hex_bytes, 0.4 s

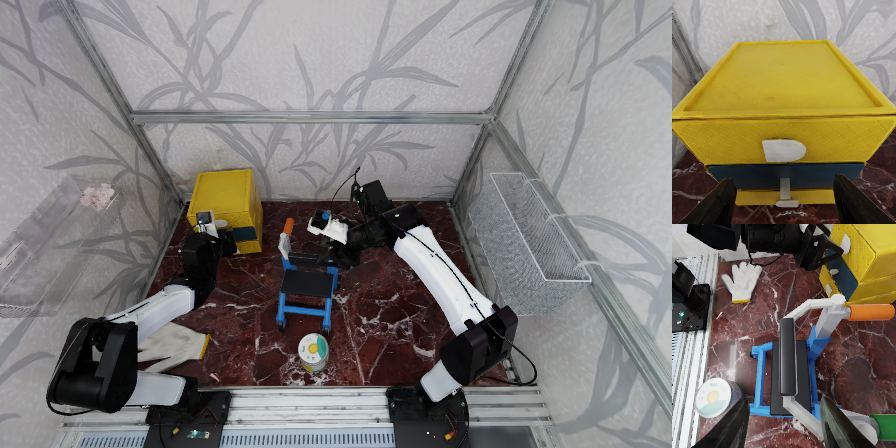R -23 603 404, -76 65 7, 11 2 99, 54. L -350 703 546, -14 28 95, 99 1 14, 69. Camera 903, 1 77 64, 100 -1 0

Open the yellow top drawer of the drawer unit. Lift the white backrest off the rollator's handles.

83C85299E7BB82D7E469185283199F7E981880441D
